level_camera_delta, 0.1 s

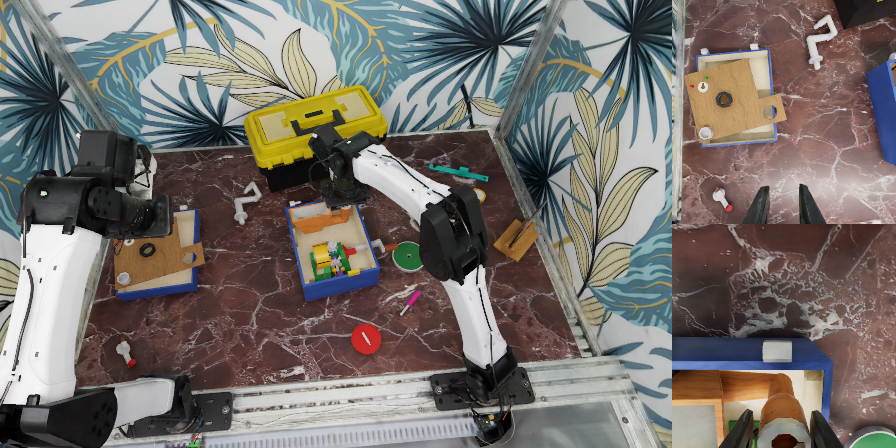R 8 771 567, -4 96 26, 97 -3 25, 39. L -323 578 387, -5 88 47, 100 1 8, 22. Camera 882, -1 84 55, 100 1 0

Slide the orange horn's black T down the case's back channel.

R500501496498500500506 L500500500500500500499
